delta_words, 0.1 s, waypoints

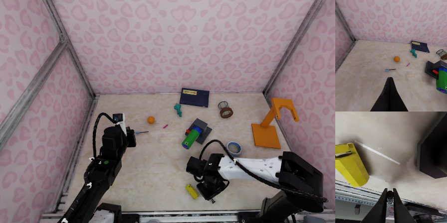R 178 840 213, 7 99 -15, 87 1 50, 13. L -178 665 440, 8 42 90, 99 -12 -3, 0. Camera 871, 0 78 63, 100 0 0

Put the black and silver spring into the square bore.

R left 1 up 9 away 12 ccw 10 tipright 2 close 13 L right 24 down 36 near 5 tipnear 7 cw 6 tipright 7
